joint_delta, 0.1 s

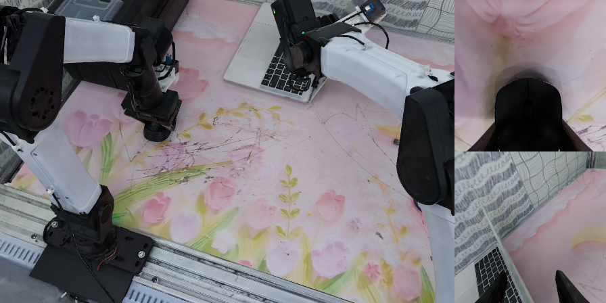R joints 42 130 109 -31 61 70, 495 -45 158, 81 -44 -40, -57 -74 -34, 54. L joints 0 93 52 -44 0 1, 278 305 20, 6 -2 -100, 0 -100 2, 57. Camera -135 -19 699, 49 20 -85, 33 -94 -3

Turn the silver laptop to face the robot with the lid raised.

R482524555493490504501 L500500500500500500487
